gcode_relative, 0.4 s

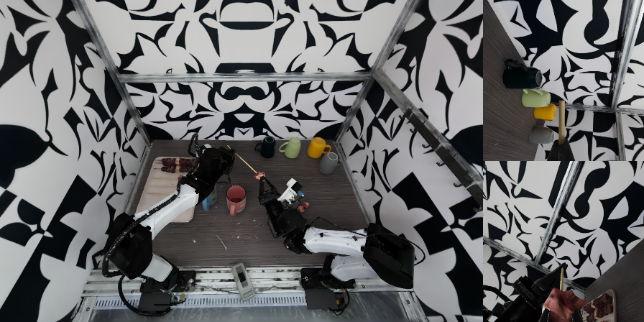R 279 -55 281, 94 29 18, 29 -38 -88, 17. L 420 58 280, 87 -43 -26, 19 -20 96, 3. Camera -128 41 909, 62 -2 -78, -2 -100 1

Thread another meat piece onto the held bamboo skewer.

T1 G91 G1 X0.0 Y0.0 Z0.0 A0.0 B0.0 C0.0 S13.5
T2 G91 G1 X-3.6 Y-6.6 Z0.0 A0.0 B0.0 C-1.1 S0.0
